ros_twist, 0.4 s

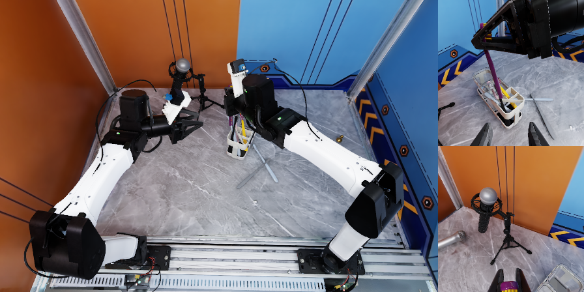R 437 23 323, 84 42 -34, 45 -89 0, 11. L 342 122 294, 42 -87 -28, -90 -44 1, 34. Camera -98 44 849, 53 1 -85, 2 -100 0

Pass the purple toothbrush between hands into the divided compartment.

right_twist: {linear: {x: -0.009, y: -0.010, z: -0.104}, angular: {x: 0.00, y: 0.01, z: -0.01}}
right_gripper: {position: 0.000}
left_twist: {linear: {x: 0.000, y: 0.000, z: 0.000}, angular: {x: 0.00, y: 0.00, z: 0.00}}
left_gripper: {position: 0.034}
